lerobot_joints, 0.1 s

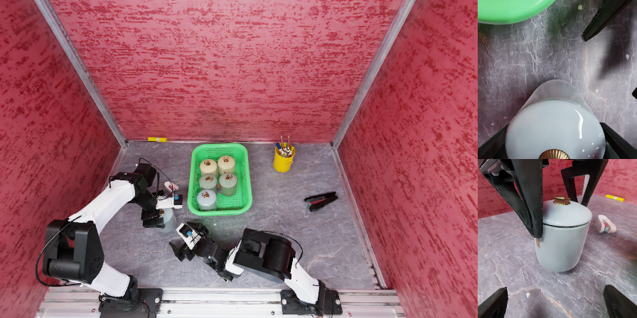R joints 70 125 47 64 15 5, 211 164 66, 56 80 -23, 82 -57 0, 89. L joints -5 92 66 -63 13 75, 274 241 101, -1 -23 -97, -98 -17 5, 82. Camera -96 -51 923, 62 0 -78, 1 -100 1
{"right_j1.pos": 70.5, "right_j2.pos": 124.6, "right_j3.pos": 47.3, "right_j4.pos": 63.7, "right_j5.pos": 15.4, "right_j6.pos": 4.6, "right_grip.pos": 100, "left_j1.pos": -5.0, "left_j2.pos": 91.7, "left_j3.pos": 65.6, "left_j4.pos": -62.9, "left_j5.pos": 13.3, "left_j6.pos": 74.6, "left_grip.pos": 92}

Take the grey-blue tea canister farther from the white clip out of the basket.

{"right_j1.pos": 70.5, "right_j2.pos": 124.6, "right_j3.pos": 47.3, "right_j4.pos": 63.7, "right_j5.pos": 15.4, "right_j6.pos": 4.6, "right_grip.pos": 100, "left_j1.pos": -4.4, "left_j2.pos": 89.8, "left_j3.pos": 61.4, "left_j4.pos": -59.0, "left_j5.pos": 15.6, "left_j6.pos": 78.2, "left_grip.pos": 46}
